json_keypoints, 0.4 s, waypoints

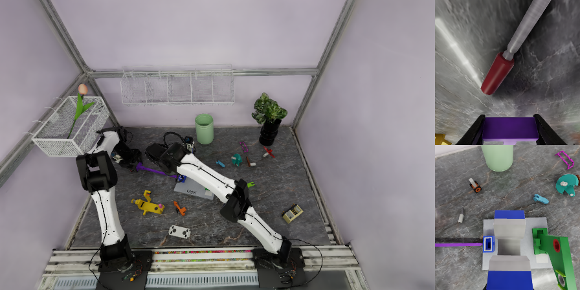R 336 62 196, 59 -16 -79, -29 -96 -2, 14. L 432 361 32, -9 -24 -97, 96 -27 -2, 50. Camera -117 -55 878, 63 -1 -77, -2 -100 0
{"right": {"points": [265.2, 82.2, 290.8, 341.4, 78.6, 196.6, 331.4, 46.3, 195.8]}, "left": {"points": [442.9, 389.8, 148.0, 466.0, 351.3, 31.4, 398.9, 370.0, 32.7]}}

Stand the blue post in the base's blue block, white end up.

{"right": {"points": [263.2, 136.9, 216.2, 361.2, 121.2, 147.9, 355.6, 102.0, 147.2]}, "left": {"points": [441.9, 392.4, 148.9, 460.8, 355.0, 32.6, 403.7, 370.3, 33.5]}}
